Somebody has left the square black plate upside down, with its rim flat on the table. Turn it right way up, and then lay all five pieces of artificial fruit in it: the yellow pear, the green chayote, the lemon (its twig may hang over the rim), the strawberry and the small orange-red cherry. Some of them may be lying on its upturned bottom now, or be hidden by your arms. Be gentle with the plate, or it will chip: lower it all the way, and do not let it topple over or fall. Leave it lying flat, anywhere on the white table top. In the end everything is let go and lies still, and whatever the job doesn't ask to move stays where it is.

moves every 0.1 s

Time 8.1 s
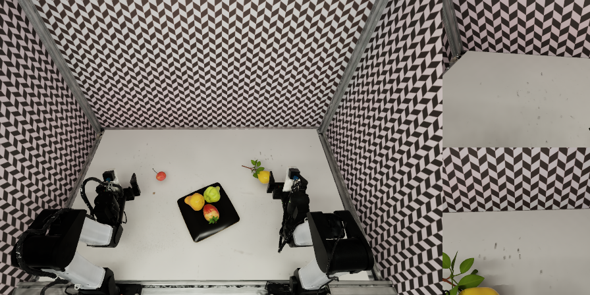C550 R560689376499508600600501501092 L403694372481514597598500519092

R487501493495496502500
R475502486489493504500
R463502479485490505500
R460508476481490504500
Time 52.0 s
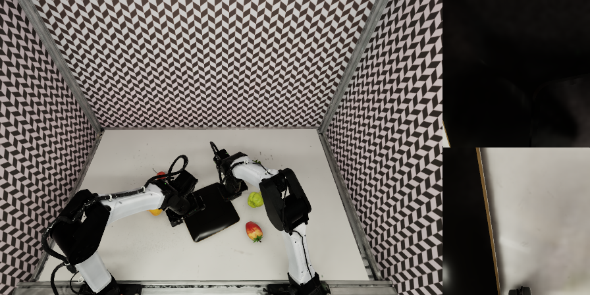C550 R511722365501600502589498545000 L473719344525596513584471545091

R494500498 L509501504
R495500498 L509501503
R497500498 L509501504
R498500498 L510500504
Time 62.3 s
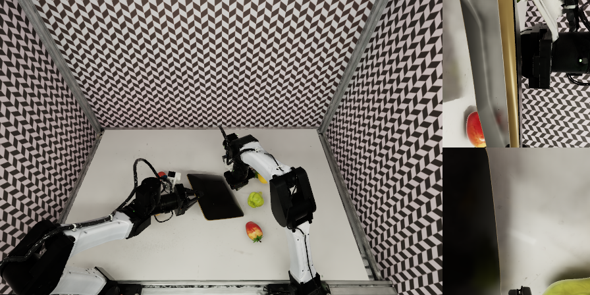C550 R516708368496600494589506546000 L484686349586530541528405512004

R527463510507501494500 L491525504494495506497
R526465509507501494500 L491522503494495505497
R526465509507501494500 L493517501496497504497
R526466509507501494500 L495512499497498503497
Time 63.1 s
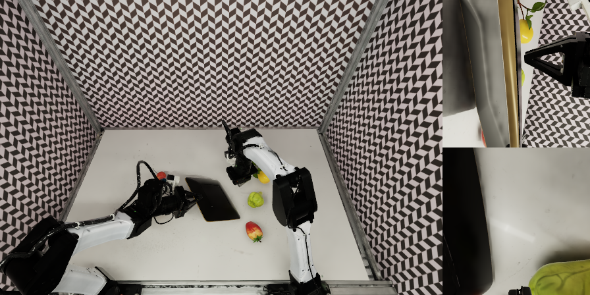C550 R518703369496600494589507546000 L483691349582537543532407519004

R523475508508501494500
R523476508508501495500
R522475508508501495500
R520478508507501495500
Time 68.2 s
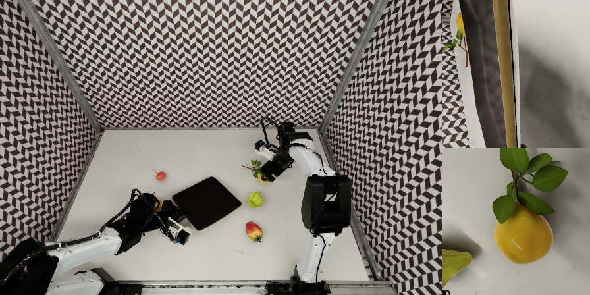C550 R549700383481596519570500572091 L472702340572550547472584453004

R500502500 L498520504519502506497
R500502500 L499515506519502505497
R500502500 L501505509517501502497
L504499511514500499497
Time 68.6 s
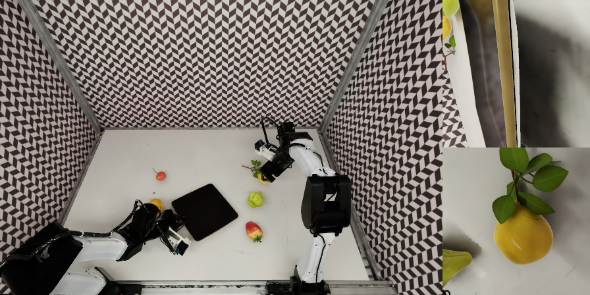C550 R549700383481596518570500572091 L469714338569552550461585464004

L505499510511499497497
L505501509508499496497
L504503507506499497497
L503503505503498497497
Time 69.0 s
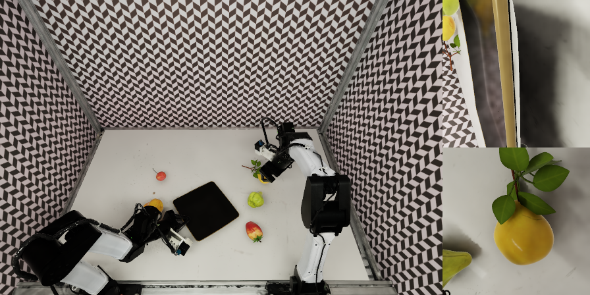C550 R549700383481596518570501572091 L470716340570548553462588471004

L502504503502498498497
L501505502
L501507502
L500509501
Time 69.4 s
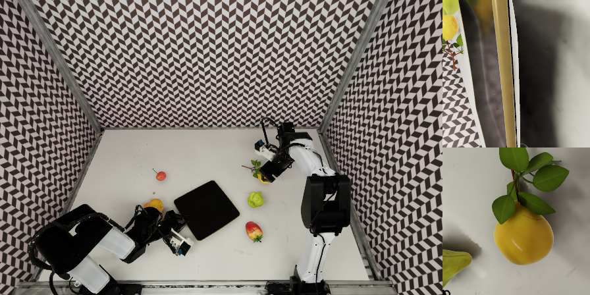C550 R549700383481596518570501572091 L471717341571545554464589473004

L499509500
L499508499
L498507498497498501497
L498507498497498501497
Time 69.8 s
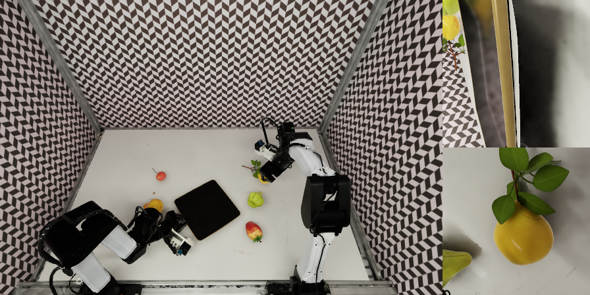C550 R549700383481596518570500572091 L471718341571544555464590474004

L498507498497498501497
L498507498497498501497
L498506498497498501497
L498506498497498501497
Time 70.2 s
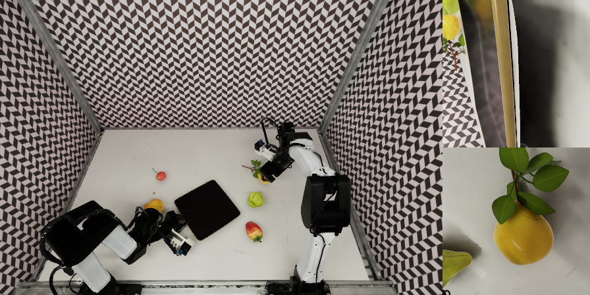C550 R549700383481596518570500572091 L471718341571544555465590474004

L497506499497499502497
L497506499497499502497
L497506499497499502497
L498506499497499502497
L498505499498499502497
L498505499
L498505498
L498505498
L498505498
L498505499
L498504499
L498504499
L498504499
L498504499
L498504499
L498504499
L499503499
L499504499
L499503499
L499503499
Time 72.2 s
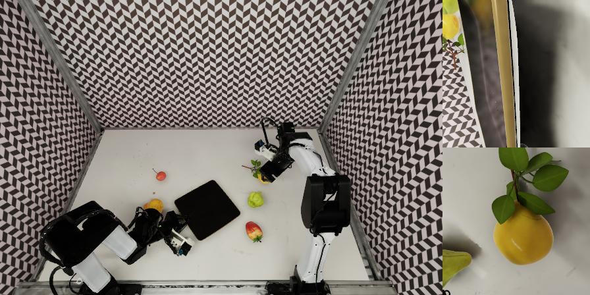C550 R549700383481596518570500571091 L471718341571544555465590473004

R499509504500502500500 L499503499498500501514
R499518507500505500500 L499503499499500501505
R498526508500506500500 L500499500500500499505
R497532509500507500500 L504493501502501497500
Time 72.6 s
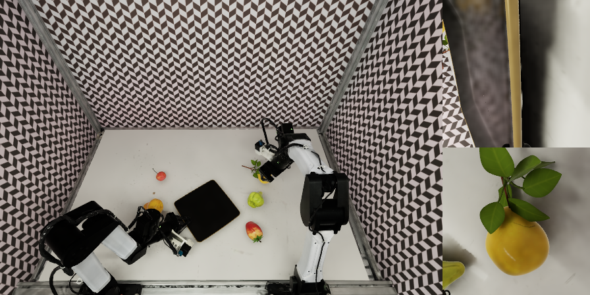C550 R549704385482597519573501568091 L470721340569548554462588470009

R496534507500505500500 L504492501502502497508
R494534507 L504492500502502497506
R493532507 L502491500502501498512
R493530506 L501491498501501498509
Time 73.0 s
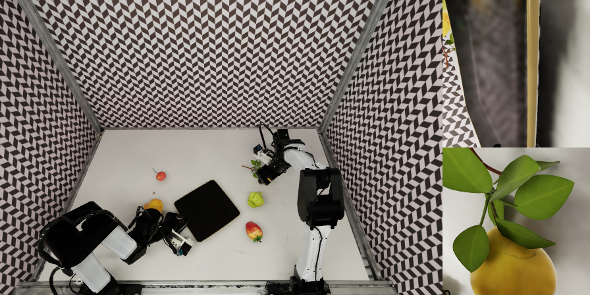C550 R549713387483597519575501566091 L470719341569547555463588471019

R495521504 L496490495501501498508
R497513502 L491491492
R498507500 L489487489
R498506499 L488484489
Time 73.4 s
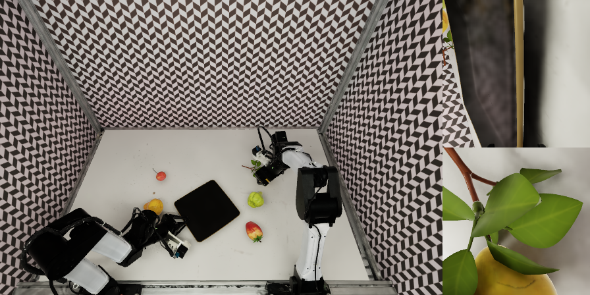C550 R548716389482596520576500565091 L466719338568549554462587468026

R498506497 L492471496502502498500
R498506497 L496459505502502497500
R498505496499499500460 L495458516497498498540
R499503498499499500460 L493465523491494500540
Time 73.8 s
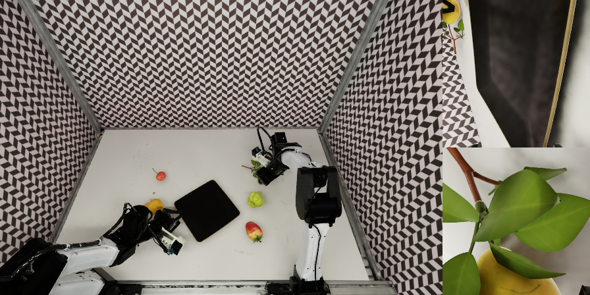C550 R547717388483596520576500566065 L463709340566550556464587465056

R500502499499499500460 L488479525484491502535
R500502498499500500460 L485487524481489502516
R499488498499500500460 L483488525480488500508
R498474498499500500460 L484488526481488499500
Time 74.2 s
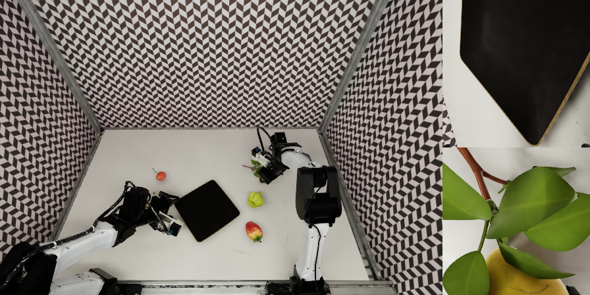C550 R547717388483597519575500566054 L456707348555565553467575442081

R491462496500500500460 L487487525483488499500
R484451497 L490485524486489498500
R482449495 L493485521490491497500
R477446492 L491485523491490497500
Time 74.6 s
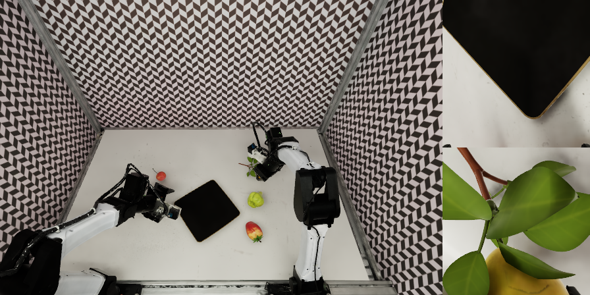C550 R542710387482597517574502567054 L451707353547576546475561425081

R475447491503501500490 L491484526491490498500
R475452490503502500490 L492482527493490498500
R484463493502502500490 L490481531492489498500
R496472495502503500490 L487483532490486499500
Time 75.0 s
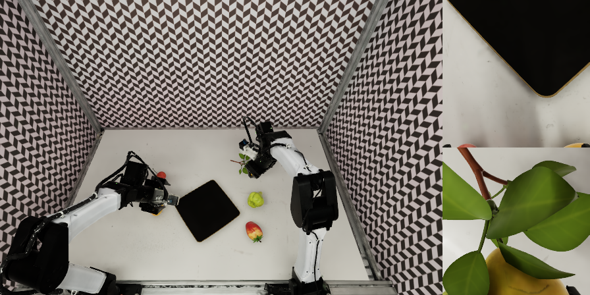C550 R533701384482597517573502568054 L446706359541583539483549414081

R503478498503503500490 L484483536488484499500
R505479500504502500490 L483484536487483500500
R504479502504502501490 L482485534487483500500
R504479502504502501490 L481486533486483500500
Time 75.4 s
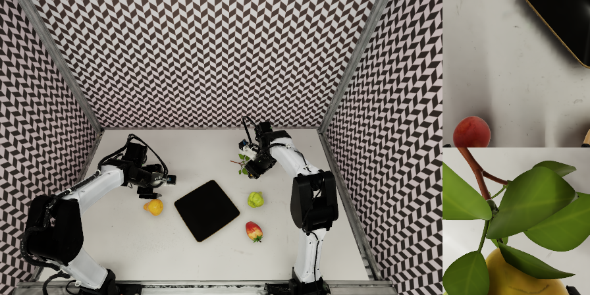C550 R534700383483597516574502567054 L440703370533590530499532405081

R503480503504501501490 L481487531485483500500
R502485503504501501490 L481488530486483500500
R501493502 L487490521491487500500
L489492517492489500500
